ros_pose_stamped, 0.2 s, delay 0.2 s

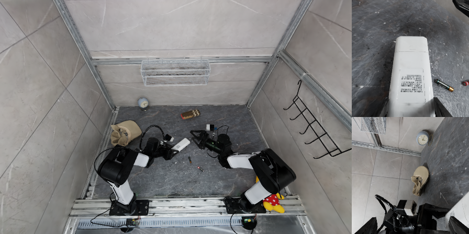R 342 -49 177, 57 81 -9, 10 -18 -98, 85. L 314 66 56, 38 -80 -47, -77 -55 33, 53. Camera -105 55 907, 63 0 -78, -1 -100 -1
right_pose: {position: {x: 0.3424, y: -0.0492, z: 0.1768}, orientation: {x: -0.722, y: 0.156, z: -0.264, w: 0.620}}
right_gripper: {position: 0.0853}
left_pose: {position: {x: 0.3141, y: 0.0660, z: 0.0560}, orientation: {x: 0.796, y: -0.314, z: 0.376, w: 0.355}}
left_gripper: {position: 0.0530}

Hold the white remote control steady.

right_pose: {position: {x: 0.3407, y: -0.0421, z: 0.1490}, orientation: {x: -0.793, y: 0.307, z: -0.136, w: 0.508}}
right_gripper: {position: 0.0863}
left_pose: {position: {x: 0.3053, y: 0.0749, z: 0.0337}, orientation: {x: 0.756, y: -0.472, z: 0.375, w: 0.255}}
left_gripper: {position: 0.0397}
